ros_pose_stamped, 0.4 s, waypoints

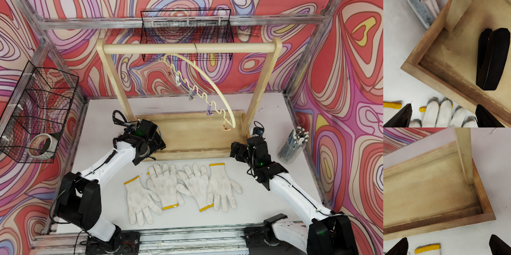R 326 -227 137, 77 9 -64, -13 -95 -30, 93. L 341 192 105, 38 10 -92, 56 -82 14, 72. Camera -128 2 987, 55 -2 -83, -4 -100 -1
right_pose: {position: {x: 0.3259, y: -0.2271, z: 0.1371}, orientation: {x: -0.896, y: 0.125, z: -0.412, w: 0.107}}
right_gripper: {position: 0.0928}
left_pose: {position: {x: 0.3407, y: 0.1925, z: 0.1045}, orientation: {x: 0.932, y: 0.302, z: 0.200, w: 0.012}}
left_gripper: {position: 0.0720}

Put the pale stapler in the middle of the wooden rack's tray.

right_pose: {position: {x: 0.3260, y: -0.2271, z: 0.1372}, orientation: {x: -0.896, y: 0.125, z: -0.412, w: 0.107}}
left_pose: {position: {x: 0.3937, y: 0.3221, z: 0.1002}, orientation: {x: 0.880, y: 0.427, z: 0.189, w: 0.084}}
left_gripper: {position: 0.0716}
